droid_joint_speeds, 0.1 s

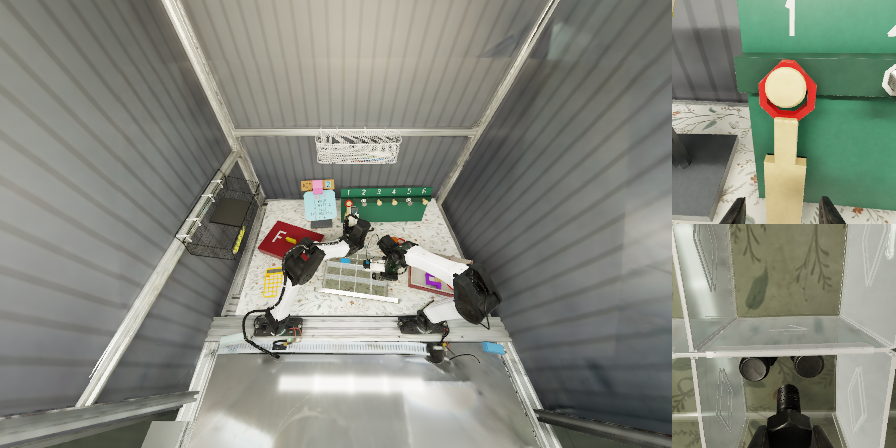R joints 30 82 48 -51 -7 -50, 199 -161 52, 2 16 -99, 99 -16 -1, 21. L joints -48 125 83 20 -53 -15, 474 -21 144, 97 11 -22, 11 -99 -4, 39. Camera -147 49 897, 61 1 -79, -1 -100 -2

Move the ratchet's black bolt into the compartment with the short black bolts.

[0.00, 0.00, 0.00, 0.00, 0.00, 0.00, 0.64, 0.00, 0.00, 0.00, 0.00, 0.00, 0.00, 0.59]
